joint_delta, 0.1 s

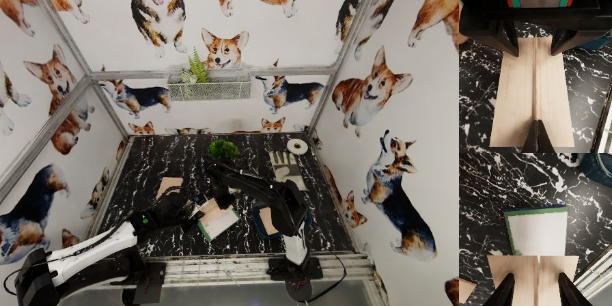R joints 49 110 98 -78 2 111, 231 -26 126, 0 -3 -100, -86 -51 1, 48. L joints -50 58 34 -20 8 7, 179 61 128, 36 -63 -69, -87 -50 1, 2. Camera -128 -49 884, 64 -1 -77, -3 -100 -1

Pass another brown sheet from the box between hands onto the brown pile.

R467450478482501472517 L515497478528489492498
